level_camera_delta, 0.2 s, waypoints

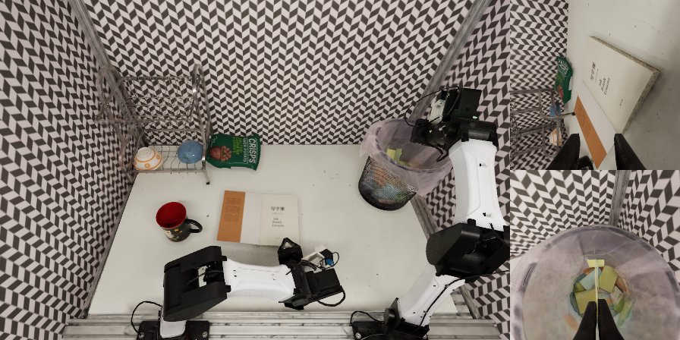R 496 550 586, 18 68 71, 96 4 -28, 0. L 95 773 334, -5 46 89, 19 88 -45, 30. Camera 877, 0 77 63, 100 1 0

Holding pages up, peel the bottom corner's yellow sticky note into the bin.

R503585511470496504499 L423464505497476472501
